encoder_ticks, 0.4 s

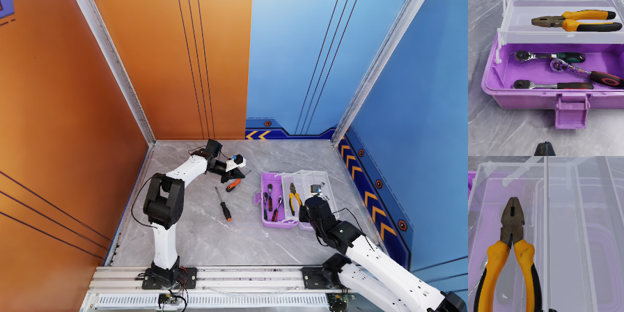R joints 31 44 27 -28 27 24, 244 -247 133, 77 -7 -63, -8 -100 0, 3. L joints -20 114 87 -37 59 61, 373 23 158, -6 -88 -48, -100 8 -1, 0. Camera -126 57 880, 65 0 -76, 0 -100 0
2400,2548,2355,1724,2352,2323,3,1824,3350,3043,1626,2718,2742,0

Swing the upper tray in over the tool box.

2446,2590,2444,1649,2372,2366,0,1825,3350,3042,1624,2720,2745,0
